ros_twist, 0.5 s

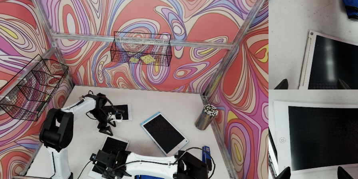R 113 101 77, 23 30 -93, 96 -24 16, 66. L 307 131 91, -24 -55 -80, -96 5 26, 66. Camera -86 -20 856, 70 4 -71, 8 -100 2

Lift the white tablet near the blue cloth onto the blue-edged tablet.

right_twist: {linear: {x: -0.052, y: 0.047, z: -0.067}, angular: {x: 0.01, y: -0.07, z: 0.10}}
right_gripper: {position: 0.069}
left_twist: {linear: {x: -0.011, y: -0.012, z: -0.104}, angular: {x: -0.05, y: 0.00, z: -0.08}}
left_gripper: {position: 0.067}
